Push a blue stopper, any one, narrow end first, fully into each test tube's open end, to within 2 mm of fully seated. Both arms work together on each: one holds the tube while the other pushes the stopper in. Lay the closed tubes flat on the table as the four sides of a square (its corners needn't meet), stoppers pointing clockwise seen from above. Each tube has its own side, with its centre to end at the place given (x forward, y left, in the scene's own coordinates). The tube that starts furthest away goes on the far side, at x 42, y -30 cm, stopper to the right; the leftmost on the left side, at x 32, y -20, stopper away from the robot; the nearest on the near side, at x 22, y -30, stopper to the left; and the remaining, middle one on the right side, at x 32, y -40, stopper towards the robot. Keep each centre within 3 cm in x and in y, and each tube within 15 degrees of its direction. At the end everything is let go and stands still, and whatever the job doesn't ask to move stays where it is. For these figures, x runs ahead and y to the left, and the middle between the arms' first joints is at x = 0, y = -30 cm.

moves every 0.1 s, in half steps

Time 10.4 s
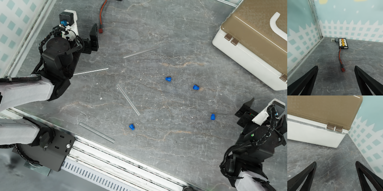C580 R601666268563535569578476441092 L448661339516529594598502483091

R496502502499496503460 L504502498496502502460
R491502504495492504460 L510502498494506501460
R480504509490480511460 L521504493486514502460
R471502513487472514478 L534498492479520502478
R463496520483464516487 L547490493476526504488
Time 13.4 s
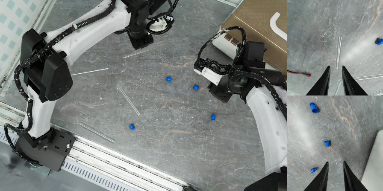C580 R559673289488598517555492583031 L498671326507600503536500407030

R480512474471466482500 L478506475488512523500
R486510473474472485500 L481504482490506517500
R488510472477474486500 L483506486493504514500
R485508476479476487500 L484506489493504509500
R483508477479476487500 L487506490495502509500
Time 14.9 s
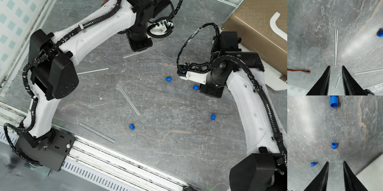C580 R554675287500600500531500595031 L495672323499600498532499405030

R497502493
hold
hold
hold
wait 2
R493508505502500499506 L503508503502500495506
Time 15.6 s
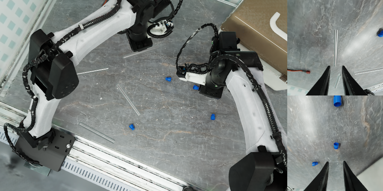C580 R554675286500600498531501595032 L495672323499600498532499405031

R485516506502500499506 L506518504504500489506
R474534511 L511538504507502480500
R469546513 L518540505510502472500
R472548512 L527516512514502466500
R482546508500506500500 L536498524517502464500
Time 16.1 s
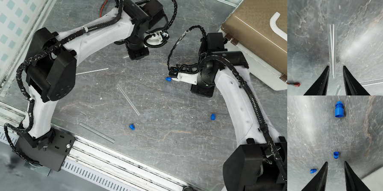C580 R549680288501600498528501596036 L494684321502600498531497405035

R491540504503508501500 L535492526516502467500
R494534502503508501500 L529494522512500473500
R496532502500506500500 L522496516509500476500
R493528503 L518494512507500480500
R494524502 L513488510505500482500
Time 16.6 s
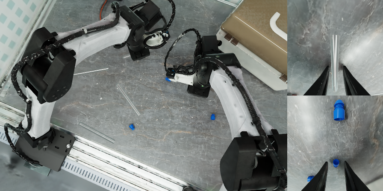C580 R547685289501600498529502596036 L497688323511599503530499405035

R496518502 L513488510504500485500
R500518500503506501500 L509496507503500488500
R502520499503506501500 L509502505503500488500
R501520497 L506502504502500490500
R501514497 L506502504501500491500
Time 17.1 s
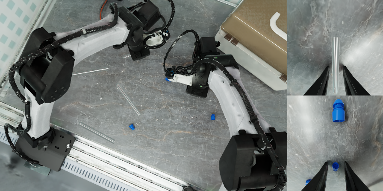C580 R547687289501600499529501596036 L498688324514599504530500405035

R501512497 L506502504501500491500
R500512496 L506502504501500491500
R502512495 L503502503499500494500
R502512495 L503502501499500494500
R500508496 L503502501499500494500
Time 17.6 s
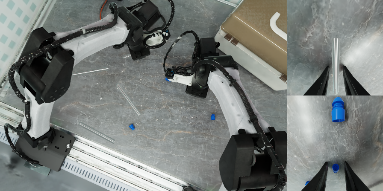C580 R547688289501600499530500595036 L498688324515599505530500405035

R502506499 L503502501499500494500
R500504500
hold
R502504499500500500464 L503502501500500496464
R502504499500500500464 L503502501500500496464
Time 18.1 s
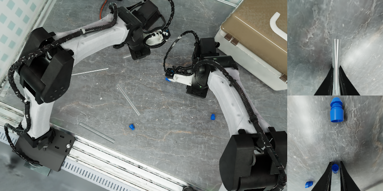C580 R547688289501600500531500595015 L498688324516599505530500405014

R501504497498500501485 L501504497500500496486
R500504496498500501488 L500502500500500496487
R500504496498500501488 L500504500498500496487
R500504496498500501488 L500504500499500498487
R500488496 L500500500
R500474496 L499498498
R500444496496502502490 L500494500
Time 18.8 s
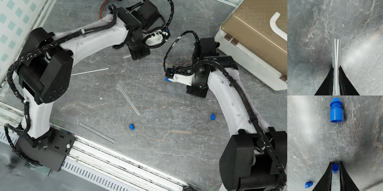C580 R547688289501600499531501595014 L498688324517598505530500405013

R498416496496504502490 L500488500
R498414505 L500488500
R493418503500514504490 L500478500
R489424496495524509490 L500470500
R486432497493536514490 L500456500
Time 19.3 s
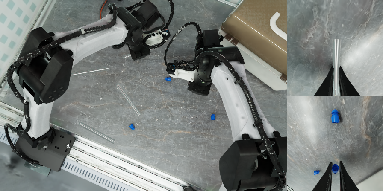C580 R546678289499600496537504593014 L498688324517598505530499405013

R482446499490544517490 L500444500
R482464493486550519490 L502432499
R483476490483554521490 L501424497
R481480491484556522490 L498422490498498496490
R481478495486556523490 L497420484
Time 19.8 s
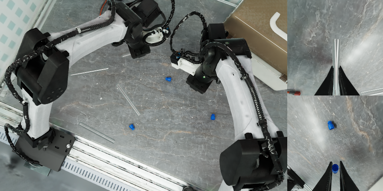C580 R543674288487599490561516578014 L498683323516599503530498405013

R480474500491556524490 L499424477496498495490
R480472504491556525490 L498430470493496494490
R478472505494556527490 L500436461491496493490
R476472506496556526490 L500442454489494494490
R476470506498556527490 L498450444487494495490
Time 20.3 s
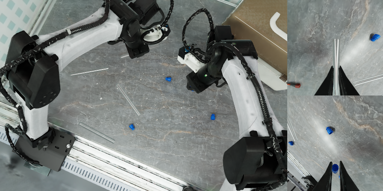C580 R540675287471595488580531551014 L497676320519598500531494405013

R477460512505556526490 L494460435484494494490
R478448520511556526490 L493466429481494495490
R479438527516556526490 L495466428481494495490
R479438531517556525490 L497466432482492495490
R479442531520556526490 L495466428482492495490
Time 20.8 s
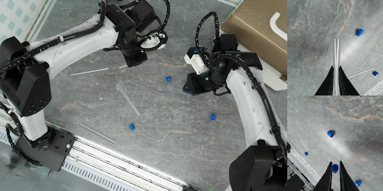C580 R537674285457590497588542521014 L496674309521597490534483407013

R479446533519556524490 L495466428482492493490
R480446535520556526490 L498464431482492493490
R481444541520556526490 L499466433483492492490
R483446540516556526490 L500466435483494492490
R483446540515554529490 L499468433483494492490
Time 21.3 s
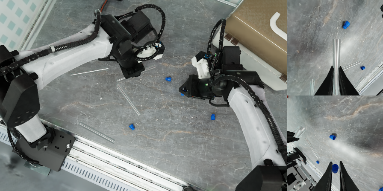C580 R533673284449585512585552491014 L494673297524595481536473411013

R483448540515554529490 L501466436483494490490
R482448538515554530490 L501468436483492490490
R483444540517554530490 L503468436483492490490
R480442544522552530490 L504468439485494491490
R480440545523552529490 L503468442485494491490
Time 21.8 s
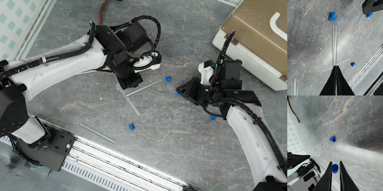C580 R531674284444578528568562462014 L493671286528592472537463415002

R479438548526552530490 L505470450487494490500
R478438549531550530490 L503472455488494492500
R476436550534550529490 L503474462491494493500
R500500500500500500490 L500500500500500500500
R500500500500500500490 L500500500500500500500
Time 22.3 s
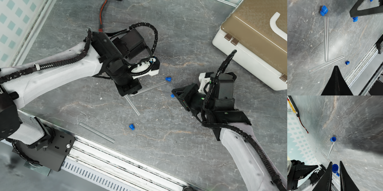C580 R527676282444572540551568448014 L493670281531590469538458417000

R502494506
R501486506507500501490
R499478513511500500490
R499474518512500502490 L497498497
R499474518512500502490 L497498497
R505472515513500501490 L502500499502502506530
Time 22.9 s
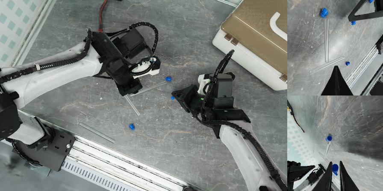C580 R527678281444574537552566446014 L493670281532590469537458417005

R506470515513500501490 L507502501507502510530
R516462511511500500490 L519506509517506519519
R524456505511498500490 L531508517524508526500
R530450500511498500490 L535510520531508530500
R530450498511496500490 L527512523532504534500
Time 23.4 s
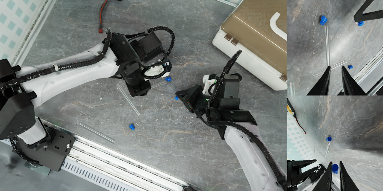C580 R531676280444574538550567445014 L500672283521595477535471411029

R522452499511496500490 L514510522529500531500
R518456501511494500490 L507508521525498528500
R514458503513494499490 L502506519522496525500
R514458507513494499490 L503504518518496523500
R512458508513496499490 L505504515518498521500
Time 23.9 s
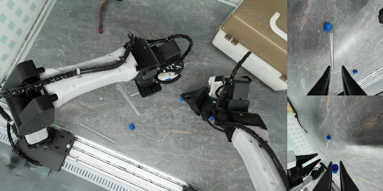C580 R534673278444573538550567445014 L504674286508599490536488407029

R510460509513496499490 L504502514516498517500
R510460509513496499490 L502502510516498517500
R511460510513496499490 L503502512516498517500
R509462511513496499490 L502500510513496514500
R506464513513496499490 L497500508509496511500
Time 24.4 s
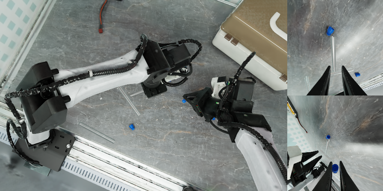C580 R536672277443573538550567445014 L506675287501600496535496406029

R504464514513496499490 L493498505506496508500
R503466516514496498490 L493496505505496507500
R503464516514496498490 L497496503506496504500
R503464516514496498490 L498496505506496504500
R503470516513498499490 L499498503
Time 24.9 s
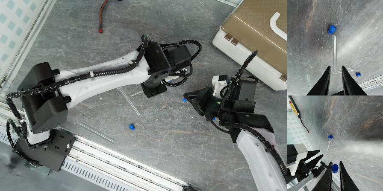C580 R536669278443572540551569448014 L505674287498600498536499407029

R502482510508498499490
R501496502
hold
hold
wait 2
L501506502500502496507
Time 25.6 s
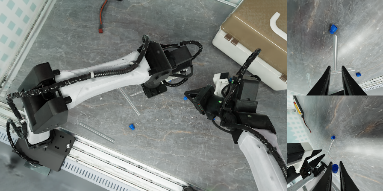C580 R536668279443571541552570450014 L505674287497600499537500407030

L501514502502502490507
L500530504506502478500
L501536506510502467500
L513512510511502465500
L534494518514504461500
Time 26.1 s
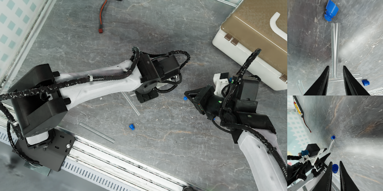C580 R536668279443571541552570450014 L500684285500600501537500407035

L543490523513504464500
L529498516509502470500
L518500512507502475500
L518496512506502478500
L518490512507502480500
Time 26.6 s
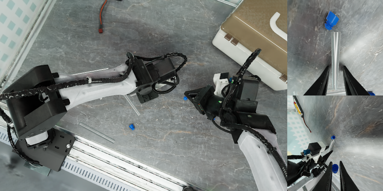C580 R536668279443571541552570450014 L502688286509599505537501407035

L518488512505502481500
L515496509504502483500
L513496510503502486500
L513496510503502486500
L513496510502502488500
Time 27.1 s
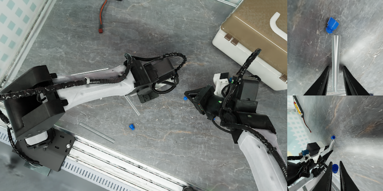C580 R536668279443571541552570450014 L503688287512599506537501407035

L509496507502502488500
L510496509502502488500
L508496508501502491500
L507496506501502491500
L507496506501502493500
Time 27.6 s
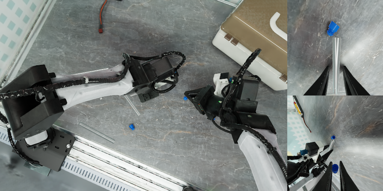C580 R536668279443571541552570450014 L504688287516599506537500407035

L503498503
hold
hold
hold
L497498497
L498498496
